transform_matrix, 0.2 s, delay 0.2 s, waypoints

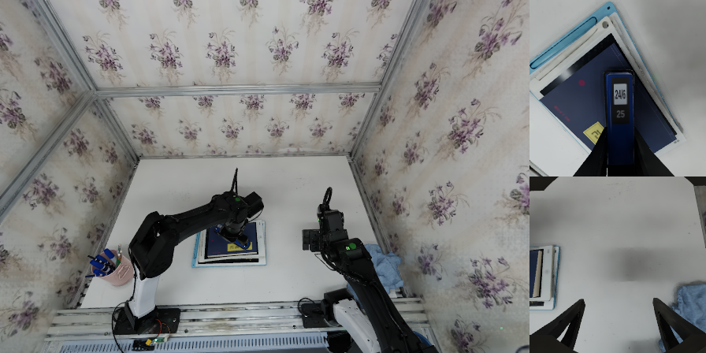R 223 -278 130, 56 0 -83, 0 -100 0, 89. L 275 40 63, 14 19 -97, 85 -53 2, 25. Camera -125 -70 894, 63 -3 -77, -3 -100 1
right matrix: 0.830 -0.005 0.558 0.223 -0.006 -1.000 0.001 -0.278 0.558 -0.004 -0.830 0.130; gripper: 0.089
left matrix: 0.514 0.847 0.137 0.275 0.826 -0.531 0.186 0.040 0.230 0.018 -0.973 0.063; gripper: 0.025

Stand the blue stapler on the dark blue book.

right matrix: 0.827 -0.001 0.562 0.222 -0.003 -1.000 0.002 -0.277 0.562 -0.004 -0.827 0.131
left matrix: 0.516 0.848 0.119 0.272 0.831 -0.530 0.172 0.037 0.209 0.010 -0.978 0.060; gripper: 0.019
